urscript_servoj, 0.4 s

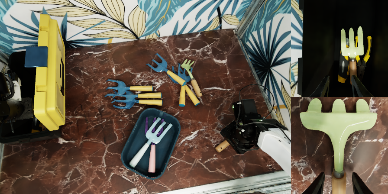R joints -7 83 42 -44 6 57, 228 -352 22, 5 -13 -99, -90 -43 1, 47. L joints 8 104 86 -46 -9 8, 434 393 132, 39 22 -89, 7 -98 -21, 36. Camera 145 1 757, 39 -6 -92, -16 -99 0
servoj([-0.1269, 1.4413, 0.7261, -0.7650, 0.1080, 1.0033]) # right
rq_move(123) # right
servoj([0.1377, 1.8153, 1.4986, -0.8034, -0.1631, 0.1397]) # left
rq_move(154) # left

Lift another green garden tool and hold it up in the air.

servoj([-0.1270, 1.4415, 0.7264, -0.7658, 0.1036, 1.0033]) # right
rq_move(124) # right
servoj([0.1356, 1.7990, 1.4955, -0.8088, -0.1593, 0.1357]) # left
rq_move(152) # left
